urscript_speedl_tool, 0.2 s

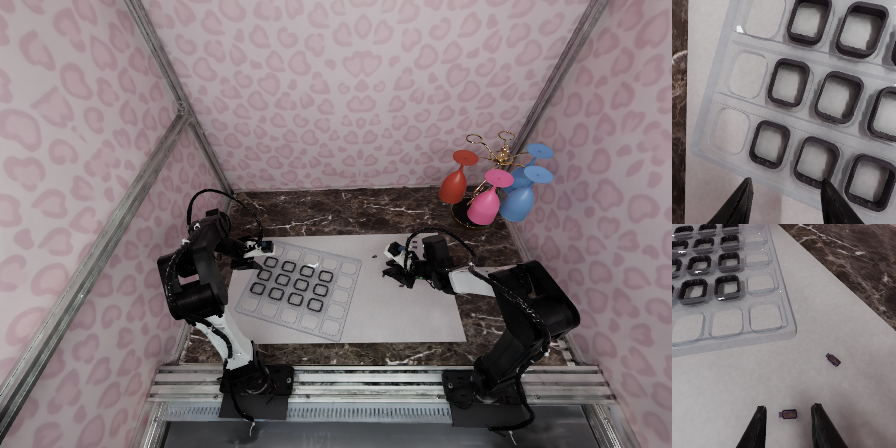R 130 828 442, -75 55 36, 44 0 90, 32. L -299 811 474, 43 89 15, 1 16 -99, 48. Camera 887, -4 79 61, 100 5 0

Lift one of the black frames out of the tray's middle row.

speedl(in_tool([0.000, -0.001, 0.002, -0.02, 0.01, 0.01]), a=5) # right
rq_move(174) # right
speedl(in_tool([0.000, 0.011, 0.004, -0.47, -0.19, 0.46]), a=5) # left
rq_move(125) # left
